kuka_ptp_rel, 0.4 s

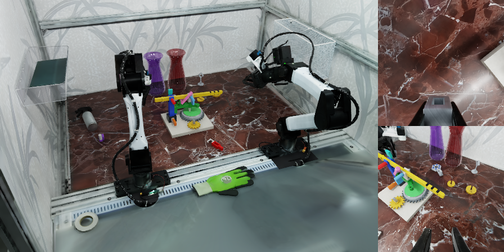R joints -2 39 37 -31 -33 -20, 245 -224 220, 72 52 -46, 59 -81 0, 25. L joints -9 113 91 -54 6 30, 421 216 90, 21 -14 -97, -65 -76 -3, 26. Camera -805 397 861, 76 -26 -60, -32 -95 0

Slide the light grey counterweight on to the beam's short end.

R: GRIP(26.3)
L: PTP_REL {A1 1.30, A2 -3.08, A3 -1.15, A4 -5.62, A5 5.47, A6 17.34}
L: GRIP(0.0)
